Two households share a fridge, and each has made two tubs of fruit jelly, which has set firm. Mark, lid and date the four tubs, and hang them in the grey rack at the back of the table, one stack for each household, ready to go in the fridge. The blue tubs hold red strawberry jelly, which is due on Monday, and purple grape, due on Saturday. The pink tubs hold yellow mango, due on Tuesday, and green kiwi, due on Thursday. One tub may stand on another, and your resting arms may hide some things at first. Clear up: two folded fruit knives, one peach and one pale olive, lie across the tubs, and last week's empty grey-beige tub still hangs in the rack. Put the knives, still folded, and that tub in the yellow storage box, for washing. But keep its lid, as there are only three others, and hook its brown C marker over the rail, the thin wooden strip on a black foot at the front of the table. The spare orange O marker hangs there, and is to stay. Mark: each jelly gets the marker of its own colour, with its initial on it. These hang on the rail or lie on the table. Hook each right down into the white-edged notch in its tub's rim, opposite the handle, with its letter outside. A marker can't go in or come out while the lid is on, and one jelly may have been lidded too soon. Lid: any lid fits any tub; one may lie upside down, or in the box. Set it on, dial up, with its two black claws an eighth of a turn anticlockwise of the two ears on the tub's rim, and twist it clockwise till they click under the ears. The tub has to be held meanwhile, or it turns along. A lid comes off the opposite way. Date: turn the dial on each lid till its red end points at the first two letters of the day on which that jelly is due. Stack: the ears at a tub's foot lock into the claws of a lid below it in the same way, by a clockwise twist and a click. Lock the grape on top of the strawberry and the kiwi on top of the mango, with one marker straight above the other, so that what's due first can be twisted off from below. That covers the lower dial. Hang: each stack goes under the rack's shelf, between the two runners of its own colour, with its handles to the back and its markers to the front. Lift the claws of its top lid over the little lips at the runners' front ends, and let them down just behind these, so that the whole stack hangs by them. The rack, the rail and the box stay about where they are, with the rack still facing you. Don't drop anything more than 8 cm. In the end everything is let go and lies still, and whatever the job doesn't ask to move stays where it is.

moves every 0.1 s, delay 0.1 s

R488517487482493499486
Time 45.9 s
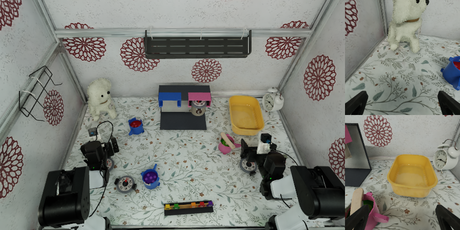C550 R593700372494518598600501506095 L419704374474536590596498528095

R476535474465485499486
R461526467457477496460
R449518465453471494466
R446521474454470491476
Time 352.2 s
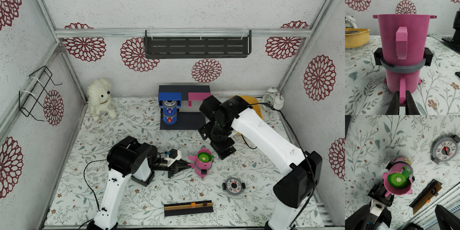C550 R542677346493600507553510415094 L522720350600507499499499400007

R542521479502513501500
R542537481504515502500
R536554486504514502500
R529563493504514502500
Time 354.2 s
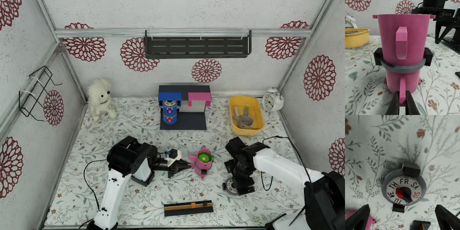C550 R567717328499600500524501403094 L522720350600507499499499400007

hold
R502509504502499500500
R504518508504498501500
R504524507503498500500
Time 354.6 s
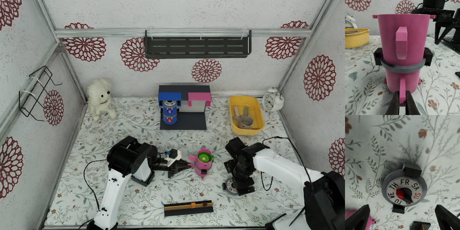C550 R567718328498600501526501403094 L522720350600507499499499400007

R503524506
R501518505501500500500
R501513502500500499500
R501506503
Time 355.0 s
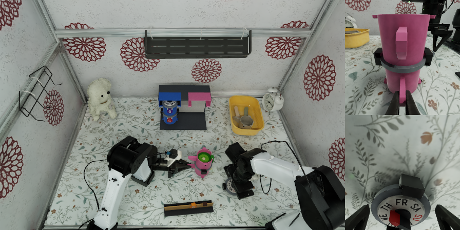C550 R569726327499600499527500404094 L522720350600507499499499400007

R501503502
R501500502
hold
hold
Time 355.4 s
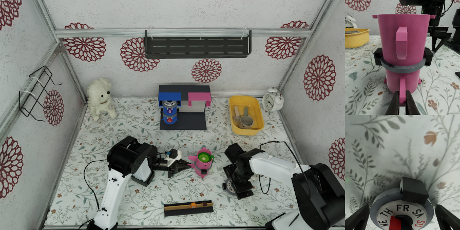C550 R569727327499600499527499404094 L522720350600507499499499400007

hold
R501500501501501500460
R501500501501501500460
R500499501501501500460
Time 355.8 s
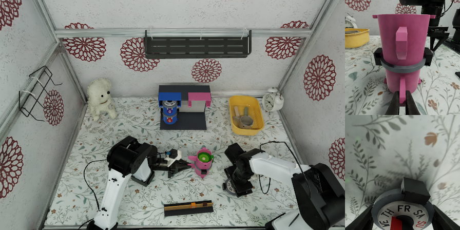C550 R569727328500600500527500404077 L522720350600507499499499400007

R500499500500501500460
R501500500500501500460
R502481495499495499490
R504462489497490499490
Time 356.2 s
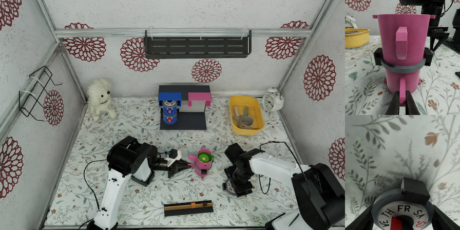C550 R569727328500600500528500404077 L522720350600507499499499400007

R501441490497473499490
R495428494498457500490
R491434497496447499490
R491444495493442497490
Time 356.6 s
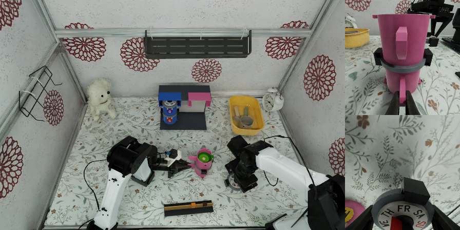C550 R568711329499600502549502413077 L522720350600507499499499400007

R490451495494440497490
R489453497496440498490
R487454499499439499490
R485455501500439500490
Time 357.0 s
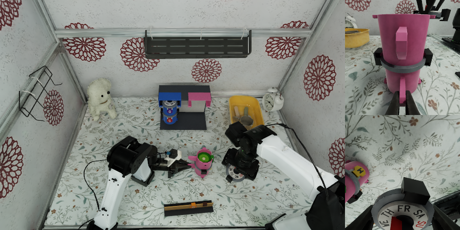C550 R565695332500600502587501451077 L522720350600507499499499400007

R483459504501439499490
R481463506501439499490
R476470510501439498490
R472475513502439498490
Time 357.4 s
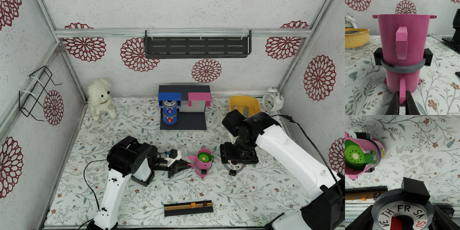C550 R560682336498600505600502505077 L522720350600507499499499400007

R466488518503439499490
R462498522504440499490
R464511520502445499490
R464518519501450499490
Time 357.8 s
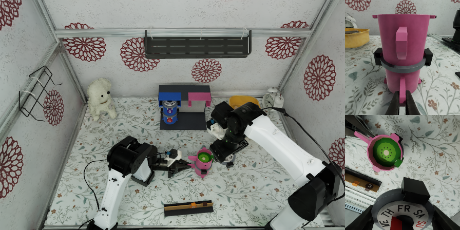C550 R551680342498600505582499558077 L522720350600507499499499400007

R472519514498463499490
R478516511495474498490
R482509510497486500490
R484506510500492502490
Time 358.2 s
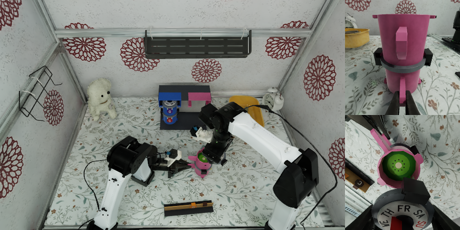C550 R545688347502600500558499582077 L522720350600507499499499400007

R487501504500495503490
R488498503501497504490
R489497501500497503490
R489497501500497503490
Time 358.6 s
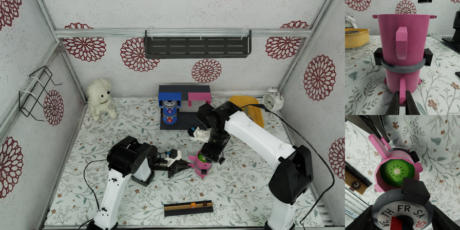C550 R544689348502600500555499583077 L522720350600507499499499400007

R489497501500497503490
R490497501500498503490
R491497500500498503490
R495498499
R496500499
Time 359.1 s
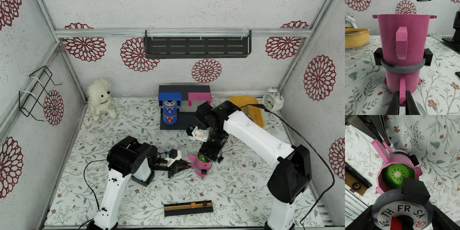C550 R542689349502600501554498584077 L522720350600507499499499400007

R497500499
R498500499
hold
hold
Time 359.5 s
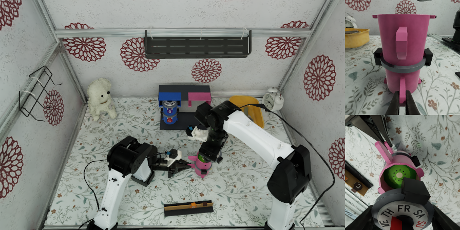C550 R541689349500600500553500585077 L522720350600507499499499400007

hold
hold
hold
R492501502
R484503504500501499490
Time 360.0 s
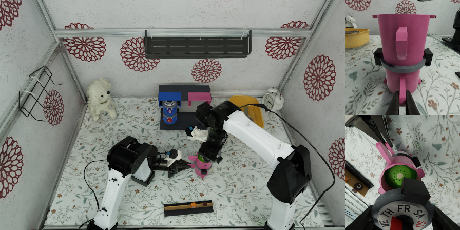C550 R541689349500600500553500585077 L522720350600507499499499400007

R483510506
R488517505
R497515503499503499490
R501512502500503500490
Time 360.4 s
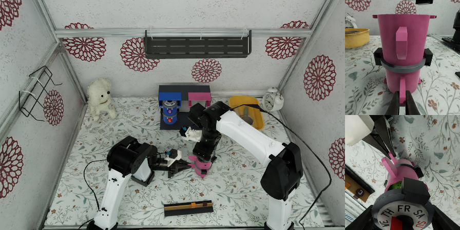C550 R535691350500600501551500586077 L522720350600507499499499400007

R503509500500503499490
R503507499499503499490
R503503499499503499490
R503502499499503499490
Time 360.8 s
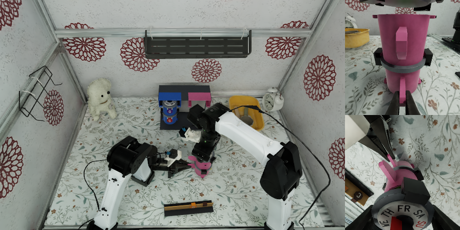C550 R535693351499600501551500586077 L522720350600507499499499400007

R503502499499503499490
R503502499499503499490
R503502499
R503502499
R503502498
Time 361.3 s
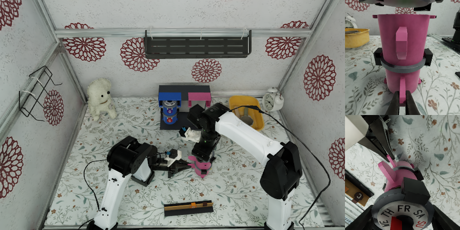C550 R535693351499600501553500585077 L522720350600507499499499400007

R502502498
R502502498
hold
hold
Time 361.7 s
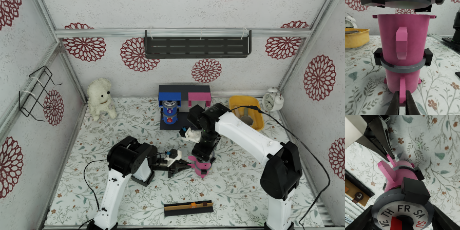C550 R535694350500600500553500584077 L522720350600507499499499400007

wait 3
R501501501
R502502502
R501502501
R501501501
R501500502
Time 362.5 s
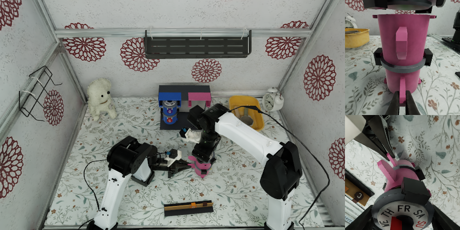C550 R536694350500600500554500584077 L522720350600507499499499400007

R500500502
R500500502
R500500502
R500500502
R500500502
R500500502
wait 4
R500501502
R500502502
R500502502
hold
hold
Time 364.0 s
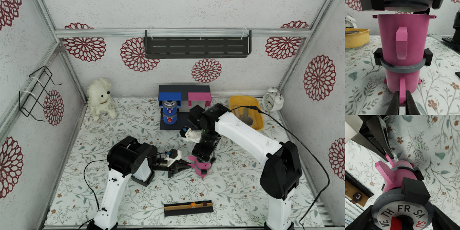C550 R536695351500600500553500585077 L522720350600507499499499400007

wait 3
R500503500
R499505501501500501490
R500508500
R501508499500500500490
R501503499
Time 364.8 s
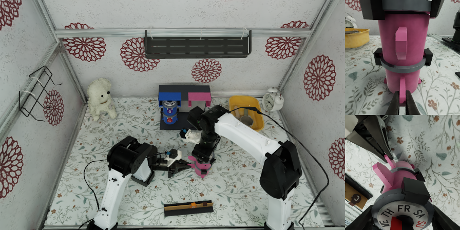C550 R536697351500600500553500585077 L522720350600507499499499400007

hold
hold
hold
hold
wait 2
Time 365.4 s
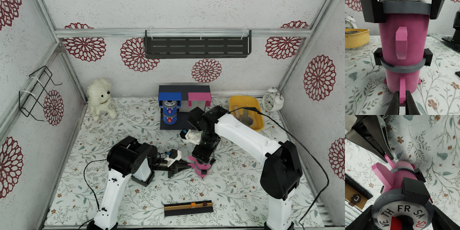C550 R536697351500600500553500585077 L522720350600507499499499400007

hold
hold
R501502500499512499490
R500503500499524500490
